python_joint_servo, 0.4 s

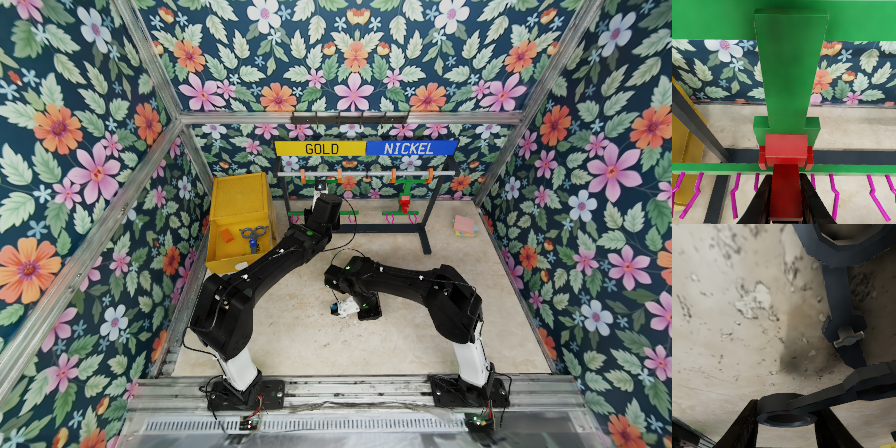R joints 56 119 88 -75 13 -36, 216 -59 47, 2 -35 -94, 100 6 0, 40. L joints -33 99 81 -12 -29 -17, 468 100 248, 90 0 -44, 0 -100 1, 16. Camera -117 68 886, 63 -1 -77, -1 -100 0
right.servo_j([0.969, 2.070, 1.541, -1.313, 0.221, -0.630])
right.gripper.move(0.040)
left.servo_j([-0.582, 1.719, 1.410, -0.214, -0.508, -0.293])
left.gripper.move(0.016)

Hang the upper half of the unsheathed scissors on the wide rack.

right.servo_j([1.026, 1.821, 1.325, -1.145, 0.245, -0.380])
right.gripper.move(0.028)
left.gripper.move(0.003)
